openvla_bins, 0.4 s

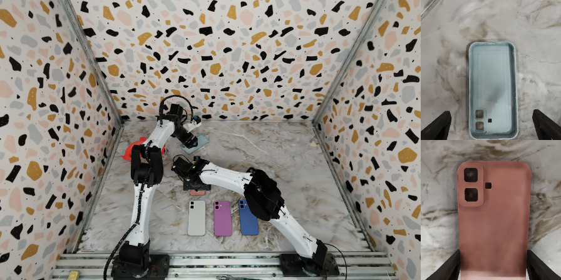R -58 206 966, -1 34 94, 100 -1 2, 74. L -104 -3 1088, 37 32 87, 65 58 -49, 93. Camera 893, 1 -64 -77

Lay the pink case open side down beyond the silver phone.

128 128 128 128 128 128 183 128 130 129 127 128 128 255
